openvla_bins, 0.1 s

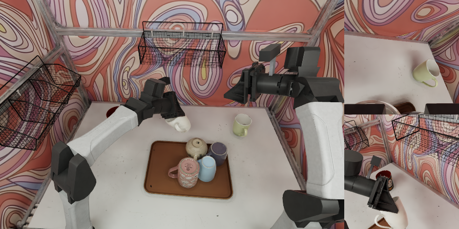R 192 -68 593, -74 -20 64, 65 -44 62, 45. L 42 2 760, 63 -7 77, 75 -17 -63, 8. Camera 790, -1 -69 -72

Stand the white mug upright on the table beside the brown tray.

121 133 134 123 130 123 157 126 128 134 129 124 133 0
